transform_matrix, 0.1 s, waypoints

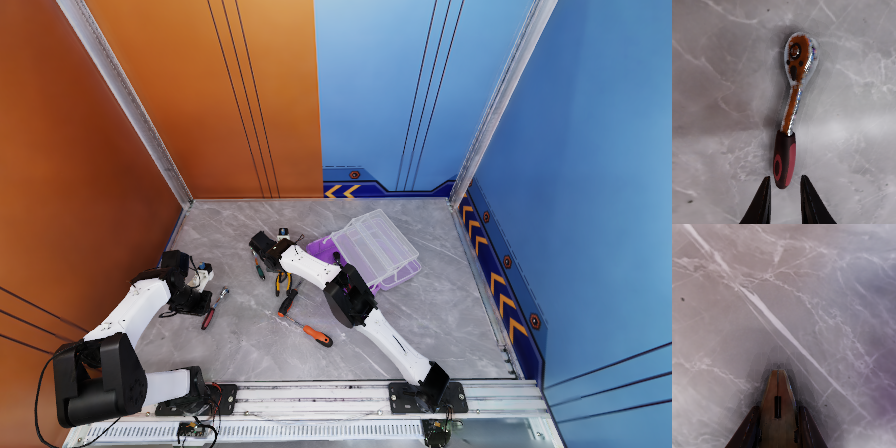R 423 116 15, 50 3 -86, 1 -100 -3, 27. L 230 338 67, 16 -3 -99, -14 -99 1, 21. Camera -131 -65 883, 65 0 -76, -1 -100 0
right matrix: 0.864 0.005 0.504 0.423 -0.012 -0.999 0.031 0.116 0.504 -0.032 -0.863 0.015; gripper: 0.027
left matrix: 0.977 -0.142 0.161 0.230 -0.138 -0.990 -0.033 0.338 0.164 0.010 -0.986 0.067; gripper: 0.021

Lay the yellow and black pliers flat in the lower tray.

right matrix: 0.856 0.008 0.517 0.421 -0.018 -0.999 0.046 0.119 0.517 -0.049 -0.855 0.034; gripper: 0.000
left matrix: 0.979 -0.131 0.158 0.231 -0.128 -0.991 -0.030 0.337 0.161 0.009 -0.987 0.068
